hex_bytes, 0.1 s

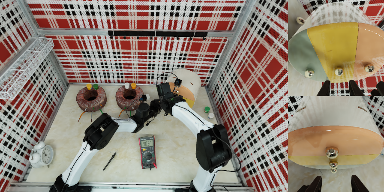R 189 671 578, 43 55 72, 86 -2 -51, 41. L 129 745 601, 72 1 69, 9 -99 -7, 26. Camera 887, 1 76 66, 100 -1 0

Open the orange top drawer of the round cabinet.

81980384780080080083B7F77E78747E180880EFFF
